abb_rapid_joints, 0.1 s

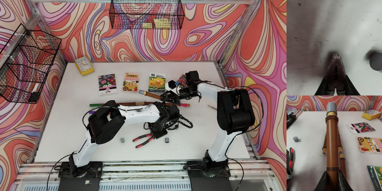R joints 9 106 64 -28 -67 -68, 336 -98 133, 1 93 -36, 100 0 2, 19. L joints -64 124 91 -56 -1 0, 181 -63 15, 1 0 -100, -90 -44 0, 25. Camera -144 14 854, 57 -1 -82, -1 -100 1
T_ROB_R: MoveAbsJ [9.2,105.9,63.9,-27.7,-67.2,-68.3], vmax, fine, tool0;
T_ROB_R: g_MoveTo 18.7;
T_ROB_L: MoveAbsJ [-64.3,124.4,91.0,-56.0,-0.8,0.3], vmax, fine, tool0;
T_ROB_L: g_MoveTo 25.1;

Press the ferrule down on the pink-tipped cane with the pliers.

T_ROB_R: g_MoveTo 0.0;
T_ROB_L: MoveAbsJ [-64.3,121.9,95.0,-62.6,-0.8,0.2], vmax, fine, tool0;
T_ROB_L: g_MoveTo 0.0;
